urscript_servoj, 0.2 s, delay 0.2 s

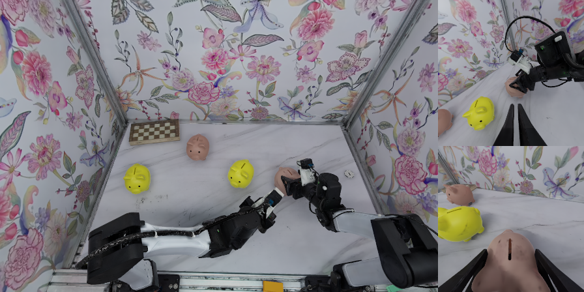R joints 10 83 22 37 -13 -2, 364 -202 99, 85 37 -38, 38 -92 -5, 74. L joints -73 86 44 29 -31 7, 215 -86 205, 74 -64 -20, -67 -70 -25, 8. Camera -136 62 884, 64 2 -77, 1 -100 -1
servoj([0.1665, 1.4409, 0.3803, 0.6488, -0.2332, -0.0434]) # right
rq_move(53) # right
servoj([-1.2742, 1.4951, 0.7611, 0.5052, -0.5332, 0.1250]) # left
rq_move(234) # left

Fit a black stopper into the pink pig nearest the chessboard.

servoj([0.1437, 1.4943, 0.3775, 0.7355, -0.1435, -0.0513]) # right
rq_move(161) # right
rq_move(236) # left
